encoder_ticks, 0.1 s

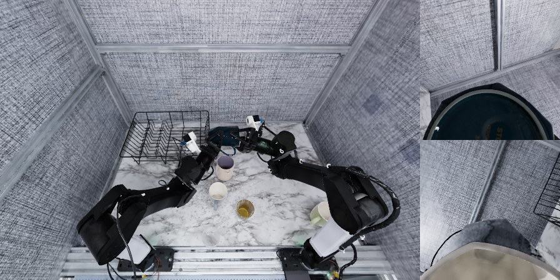R joints 20 101 54 63 -54 83, 369 -20 299, 25 96 14, 38 4 -92, 81. L joints -38 90 39 64 -6 -77, 362 30 299, 81 -54 23, -31 -7 95, 77. Camera -61 65 795, 64 0 -77, 0 -100 0
2272,3196,2661,2764,1433,2994,81,1612,3075,2491,2778,1984,1176,77

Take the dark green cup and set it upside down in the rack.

2276,3199,2659,2787,1421,3000,95,1612,3064,2504,2827,1981,1176,36
